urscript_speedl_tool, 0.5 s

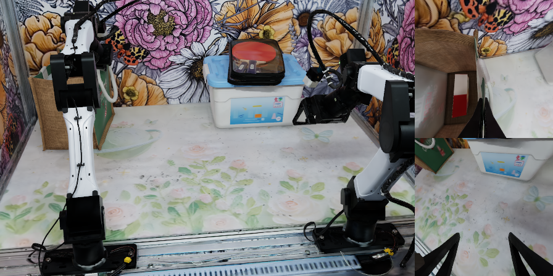R 267 546 1035, -50 70 51, 83 22 51, 81. L -321 495 1282, 8 75 66, 100 -3 -8, 5. Camera 717, 0 50 86, 100 0 0

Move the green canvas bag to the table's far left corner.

speedl(in_tool([0.000, 0.000, 0.000, 0.00, 0.00, 0.00]), a=5) # right
rq_move(35) # right
speedl(in_tool([-0.003, 0.001, 0.002, 0.01, 0.00, 0.00]), a=5) # left
rq_move(255) # left
